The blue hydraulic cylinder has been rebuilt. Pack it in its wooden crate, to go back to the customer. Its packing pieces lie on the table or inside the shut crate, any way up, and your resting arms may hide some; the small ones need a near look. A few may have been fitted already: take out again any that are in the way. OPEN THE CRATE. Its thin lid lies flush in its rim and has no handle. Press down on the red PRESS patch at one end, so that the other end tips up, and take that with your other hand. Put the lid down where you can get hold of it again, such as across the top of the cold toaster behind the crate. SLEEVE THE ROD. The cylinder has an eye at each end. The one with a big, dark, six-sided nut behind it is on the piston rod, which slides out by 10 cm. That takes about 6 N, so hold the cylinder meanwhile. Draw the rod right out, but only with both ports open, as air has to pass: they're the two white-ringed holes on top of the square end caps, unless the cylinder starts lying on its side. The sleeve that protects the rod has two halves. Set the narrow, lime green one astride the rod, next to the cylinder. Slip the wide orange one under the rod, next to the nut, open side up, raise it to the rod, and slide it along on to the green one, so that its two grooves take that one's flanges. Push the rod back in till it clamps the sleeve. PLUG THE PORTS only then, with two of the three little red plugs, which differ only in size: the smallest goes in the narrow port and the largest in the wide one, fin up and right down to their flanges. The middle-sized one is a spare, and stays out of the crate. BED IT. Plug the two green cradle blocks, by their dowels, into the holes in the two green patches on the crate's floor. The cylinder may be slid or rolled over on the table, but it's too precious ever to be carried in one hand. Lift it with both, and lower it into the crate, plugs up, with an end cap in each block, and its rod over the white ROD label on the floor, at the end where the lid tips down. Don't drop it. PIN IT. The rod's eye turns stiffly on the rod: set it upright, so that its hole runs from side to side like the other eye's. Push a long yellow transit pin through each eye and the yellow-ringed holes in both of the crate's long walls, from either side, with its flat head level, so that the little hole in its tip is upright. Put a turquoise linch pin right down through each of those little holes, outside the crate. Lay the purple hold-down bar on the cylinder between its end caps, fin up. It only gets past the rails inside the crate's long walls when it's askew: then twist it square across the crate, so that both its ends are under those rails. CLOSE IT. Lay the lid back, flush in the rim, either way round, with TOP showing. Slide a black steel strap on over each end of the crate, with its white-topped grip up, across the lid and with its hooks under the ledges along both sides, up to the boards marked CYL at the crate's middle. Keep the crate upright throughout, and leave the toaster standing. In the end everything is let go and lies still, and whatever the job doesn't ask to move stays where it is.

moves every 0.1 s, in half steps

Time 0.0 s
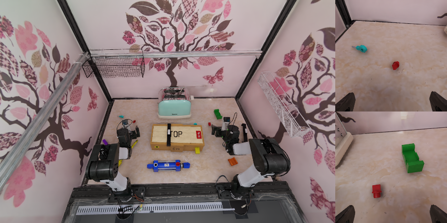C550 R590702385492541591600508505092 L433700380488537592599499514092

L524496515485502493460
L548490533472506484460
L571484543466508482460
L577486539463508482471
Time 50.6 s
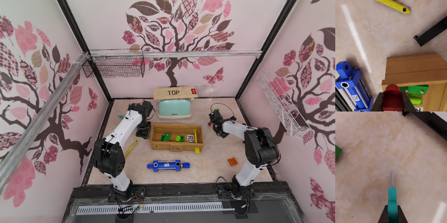C550 R600709376552577537556502417010 L465684351502600499512501599020

R549518504516504469500 L462524518509472502490
R537512512515504476500 L472536515509478502490
R529508519515506482500 L477556512509482502490
R529524509511506483500 L471578507506482502490
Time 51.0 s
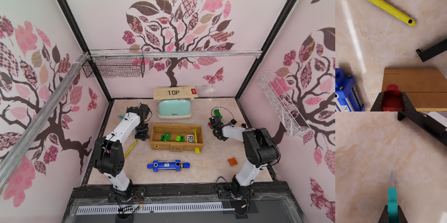C550 R603712375557571541556503417010 L462693351502600498502502600020

R527526502506506484500 L475556511509486502490
R525526505502506486500 L481554513510490501490
R522518508503506487500 L487556510509492502490
R521516510503506487500 L484564500506494502490
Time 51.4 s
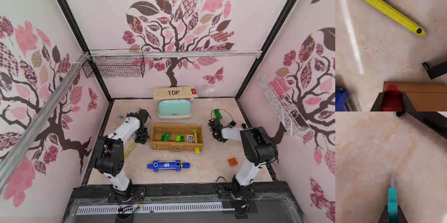C550 R604715375558570542556504417010 L460703351502600498499502600020

R522516505500506487500 L484556500506494502490
R522514502500506487500 L486548504506494502490
R522510502500506487500 L489540507506494502490
R523508501500506487500 L489536507505496504490
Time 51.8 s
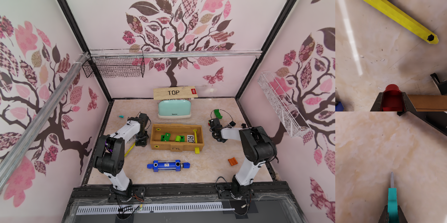C550 R604716375558570542556504417010 L459709350502600499498501600020

R521508500497504487500 L489532504503496503490
R521508500497504487500 L489528501503496503490
R518506500498504490500 L488520498
R513500500499504492500 L488520498
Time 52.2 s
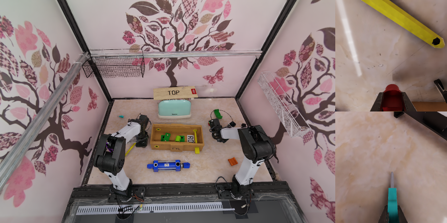C550 R606718375561568541554501416010 L459713350502600500498500600020

R507498501 L489522501
R503498503 L488524498
L488522498
L488516498
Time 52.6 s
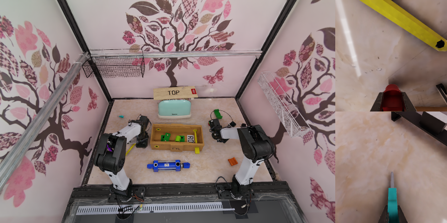C550 R607717375563566540554500416010 L459715350502600501498499600020

L488510498
L488508495
L488508495499496504490
L487508494499496504490
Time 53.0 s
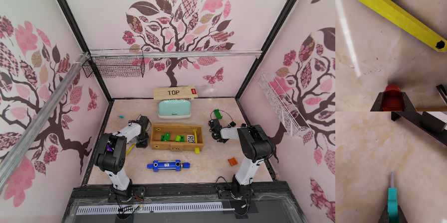C550 R607718375563566540554500416010 L459715350502600501498499600020

R497498503 L488506495
R497498503 L490504497
L496502499
hold
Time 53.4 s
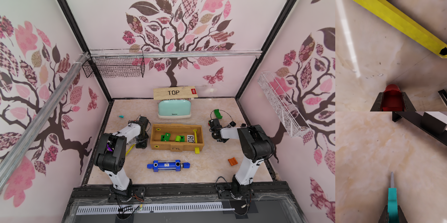C550 R607717376563566540554500416010 L458716350501600500496500600020

hold
hold
R498500499499500502526 L497500500502500501526
R498500499499498502526 L499500502502500501526
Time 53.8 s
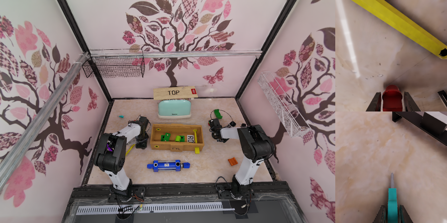C550 R607717376563566540554500416026 L458716350500600501496499600036

R498500499499498502517 L500500500500500500518
L502496501
L504496501
L504496501
R495484491499502502500 L503484500
R490466484 L501470498
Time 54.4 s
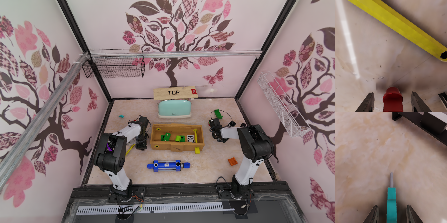C550 R607717375563567539554498416035 L458716350500600500496500600045

R481438479 L501458498
R474412481503502500500 L502448501
R473416485 L503452500
R479398485 L501438498
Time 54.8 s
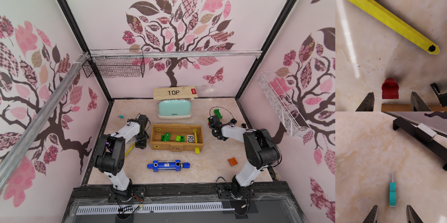C550 R603706374562567540554500416035 L457711350500600501496499600045

R484382484498500496500 L501424496
R471382481501494493500 L501434496
R457394474505488491500 L502454491
R449418465502484488500 L500478484
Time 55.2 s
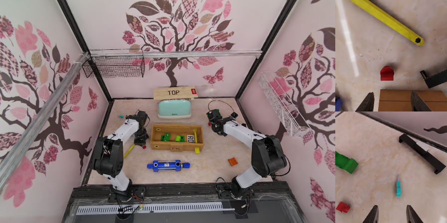C550 R597690373560566545559502419035 L458704351500600502495498600045

R468450470501490490500 L500488487
R462460471503488490500 L501488493
R450466466507482488500 L501488496
R431466461510476488500 L503488497
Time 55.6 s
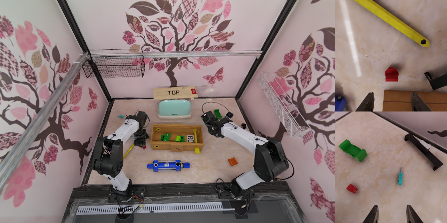C550 R587685369557565551567499426035 L457704350499600500495500600045

R453472469511482491500 L503488500
R460482464511484491500 L503490503
R458486460511482491500 L503496503
R440486453512474489500
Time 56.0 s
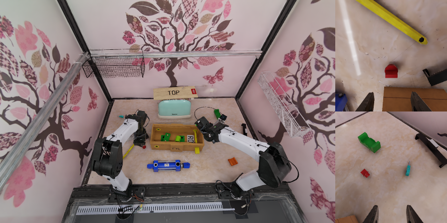C550 R577683363551562560577499436035 L457702350500600501495500600045

R435484450513470490500
R440484450515472492500
R446486452516474493500
R449488449518474494500
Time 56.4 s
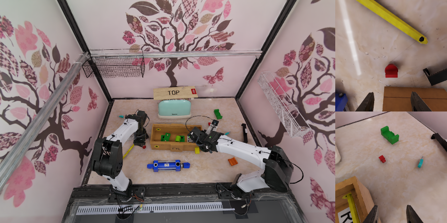C550 R565682355540558571588499452035 L458702350501600500496500600045

R448492446519472495500
R453492450518474497500
R453500450518474500500
R453508450520474501500
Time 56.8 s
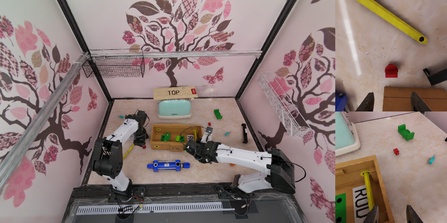C550 R556684346527554580595499469035 L458702350501600500496500600045

R456514450518474500500
R460524451519474503500
R463532454517476504500
R468538455517476504500
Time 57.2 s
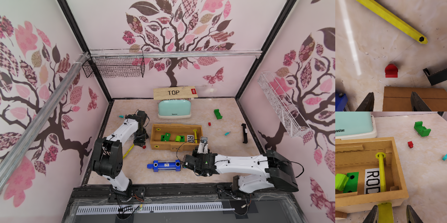C550 R549690337514550586599497486035 L458702350501600500496500600045

R474524468515484507500
R487528481513490506500
R493530489512494505500
R501536490512496502500
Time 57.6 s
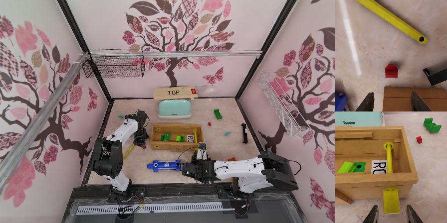C550 R547696333507548588600499493035 L458702350501600500496500600045

R498530490509496502500
R498522493510496503500
R498516496509496505500
R501514496509498502500
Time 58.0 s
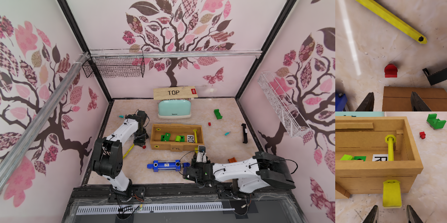C550 R547701332505547588600500495035 L458702350501600501496499600045

R500512494507498501500
R500514494508496499500
R502514494508496499500
R505510497508498499500
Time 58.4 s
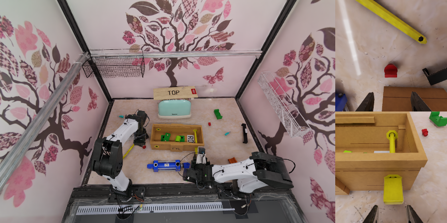C550 R546703331503547588600500497035 L458702350501600501496499600045

R504502498508500499500
R503498500508500499500
R506498500507500498500
R506498500507500498500
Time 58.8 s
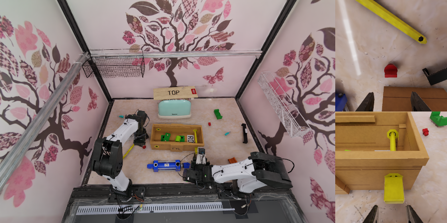C550 R546704331503546589600500497035 L458702350501600501496499600045

R506498500507500498500
R506498500
hold
hold
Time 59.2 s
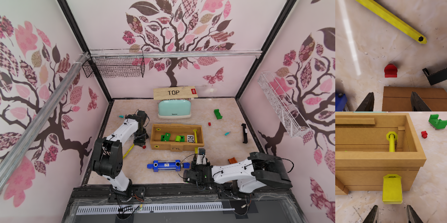C550 R547703331503544590600499497035 L458702350501600501496499600045

hold
hold
hold
R498508512500498497511
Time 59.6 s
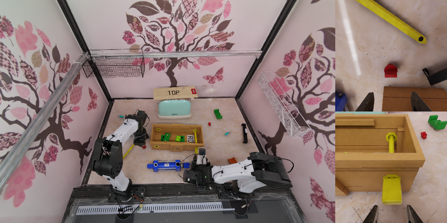C550 R547703331503543590600500497037 L458702350501600501496499600045

R496514523500498494511
R495512522498498493506
R496508523
R493506520
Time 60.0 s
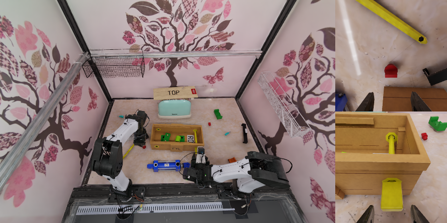C550 R547705334504542590600497497045 L458702350501600501496499600045

R496508520
R496510520
R492512519
R492514519
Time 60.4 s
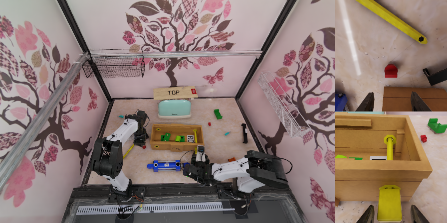C550 R548706337505541591600496496045 L458702350501600501496499600045

R491512514
R491510514495498503500
R490512515495498503500
R493512512495498503500
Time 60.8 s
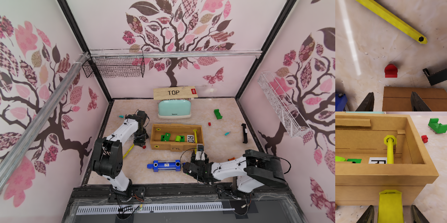C550 R548706338505541591600496496045 L458702350501600501496499600045

R492510506496496502500
R492506504495496503500
R492506504495496503500
R492506504493496502500
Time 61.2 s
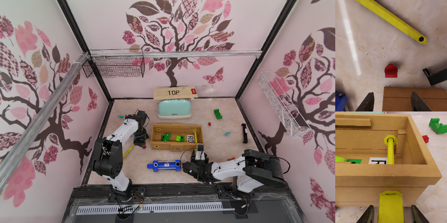C550 R547707339505541591600496496045 L458702350501600501496499600045

R493506502493498502500
R493504502
R494502500
R496500502
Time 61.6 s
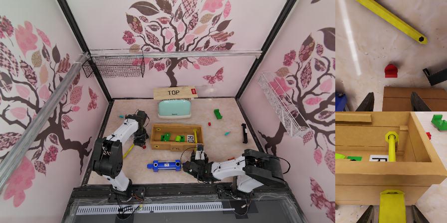C550 R547708339504543590600497497045 L458703350501600501496499600045

R496498502
R496496502
R496496502
R497496500
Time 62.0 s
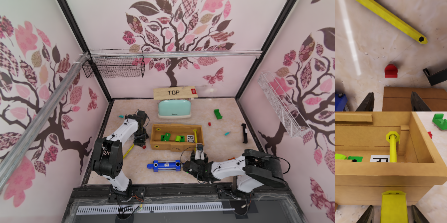C550 R547708339504544590600497497045 L458703350501600501496499600045

hold
hold
hold
R500498500500500500481
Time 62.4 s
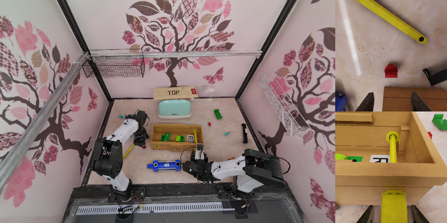C550 R547708339504544590600496497041 L458703350501600501496499600045

R500498500502500501481
R500498500502500501489
hold
hold
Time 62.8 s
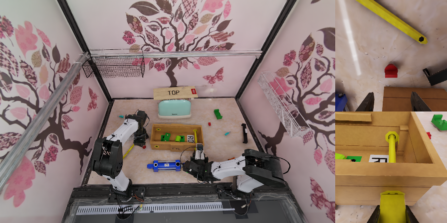C550 R547708339505544590600496497028 L458703350501600501496499600045

hold
R498496490501500508500
R498494480503502515500
R500496472503504513500
R502498463502502507500
R504498461
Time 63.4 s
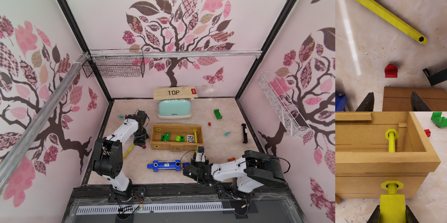C550 R547708335503543590600500497028 L458703350501600501496499600045

R502498463
R501500464
R502502463498502499500
R503500466494502498500
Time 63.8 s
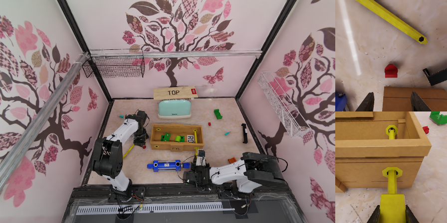C550 R546708330503543590600501496028 L458703350501600501496499600045

R503498466488500498500
R505498465484500497500
R505496463480500496500
R506492458473500498500
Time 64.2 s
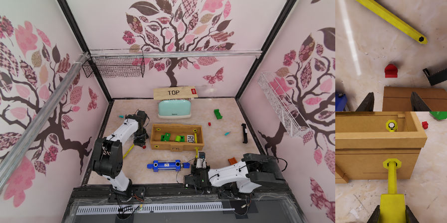C550 R546707326503548588600500496028 L458703350501600501496499600045

R506490455467500499500
R506488453463500498500
R505488450459500497500
R507490448461500496500
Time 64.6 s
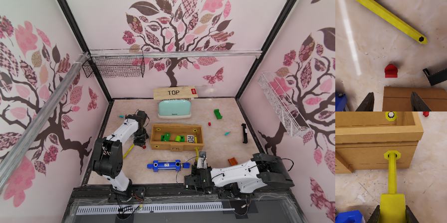C550 R546704321503559581600502495028 L458703350501600501496499600045

R508494444464498496500
R508498441470498496500
R507500438470498496500
R508500441471500497500
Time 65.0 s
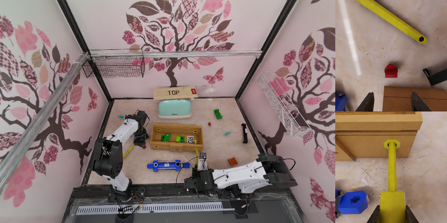C550 R545702314502569572600502496028 L458703350501600501496499600045

R506498443473500498500
R508498457478500498500
R506498461480500499500
R505496463480500499500
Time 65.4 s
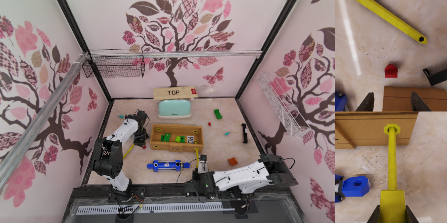C550 R545702309501575566600502495028 L458703350501600501496499600045

R504494464481500497500
R504494470484498497500
R507496472487498497500
R507496472488496495500
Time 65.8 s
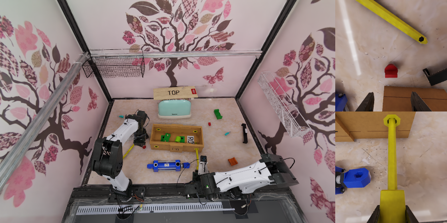C550 R545702306501579562600502495028 L458703350501600501496499600045

R507492470488496495500
R507490472488496495500
R506492477490498497500
R508494484493498496500
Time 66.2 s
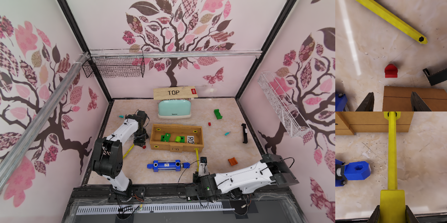C550 R545701303501581559600502496028 L458703350501600501496499600045

R507494488494498498500
R508494491
R508494491
R508494491
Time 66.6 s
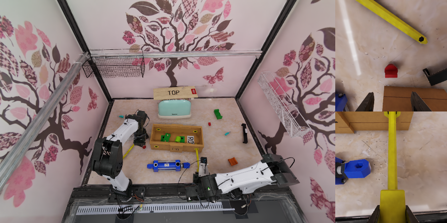C550 R545701302501581558600502496028 L458703350501600501496499600045

R508496494
R505496497
R506498500
R504498501
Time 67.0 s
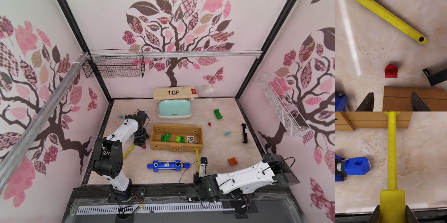C550 R545700301501582557600501497028 L458703350501600501496499600045

R503500503
R503500503
R503500503
R503500503
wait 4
R503500503501500498489
R502500501501500498489
R502500501501500498490
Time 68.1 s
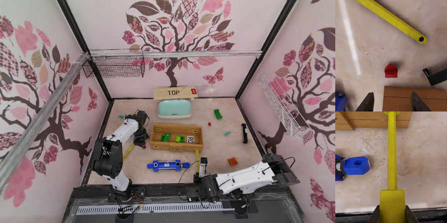C550 R545700301501582557600501497028 L458703350501600501496499600045

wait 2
R503498487500504497490
R506496471500506494490
R506494461499506492490
R508494457499506492490
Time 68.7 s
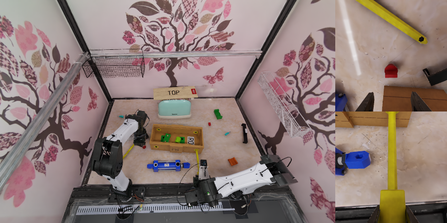C550 R545700297502582557600499497028 L458703350501600501496499600045

R512492455501504490490
R514490455500504487490
R516484456497502487490
R516476459496500489490
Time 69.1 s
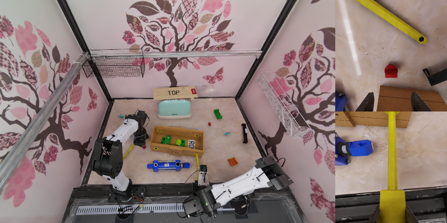C550 R543699291503583556600500494028 L458703350501600501496499600045

R512446473493496502490
R504420485490494515490
R504392498488492529490
R503372505488490539490
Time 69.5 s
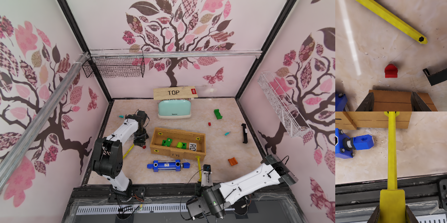C550 R545690287498588548600506492028 L458703350501600501496499600045

R501364517490490549490
R495360525494492557490
R493362552501496561490
R494360576509502565490
